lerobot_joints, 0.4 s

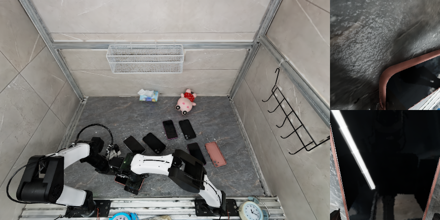R joints 74 122 91 -60 0 2, 116 76 24, -1 -2 -100, 94 -33 0, 86. L joints -3 85 37 -52 32 19, 161 208 21, -20 -51 -84, -27 -79 55, 10. Camera -117 -57 888, 64 -1 -77, -1 -100 0
{"right_j1.pos": 73.6, "right_j2.pos": 122.3, "right_j3.pos": 91.0, "right_j4.pos": -60.1, "right_j5.pos": 0.1, "right_j6.pos": 2.2, "right_grip.pos": 94, "left_j1.pos": -3.4, "left_j2.pos": 84.9, "left_j3.pos": 36.6, "left_j4.pos": -52.2, "left_j5.pos": 31.7, "left_j6.pos": 18.7, "left_grip.pos": 11}

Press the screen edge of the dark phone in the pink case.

{"right_j1.pos": 73.6, "right_j2.pos": 122.3, "right_j3.pos": 90.0, "right_j4.pos": -59.1, "right_j5.pos": 0.1, "right_j6.pos": 2.1, "right_grip.pos": 95, "left_j1.pos": -3.7, "left_j2.pos": 84.8, "left_j3.pos": 37.2, "left_j4.pos": -52.2, "left_j5.pos": 31.6, "left_j6.pos": 18.3, "left_grip.pos": 10}
